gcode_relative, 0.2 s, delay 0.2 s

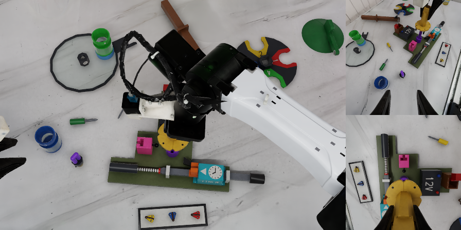R 272 1 162, 3 26 -97, 100 -9 0, 26. L 200 282 224, 42 -67 -62, -85 -53 0, 34. Camera -10 16 853, 41 -1 -91, -1 -100 1

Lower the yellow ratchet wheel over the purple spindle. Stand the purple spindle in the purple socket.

T1 G91 G1 X0.2 Y0.1 Z-4.5 A0.0 B0.0 C0.0 S0.0
T2 G91 G1 X0.0 Y0.0 Z0.0 A0.0 B0.0 C0.0 S34.5
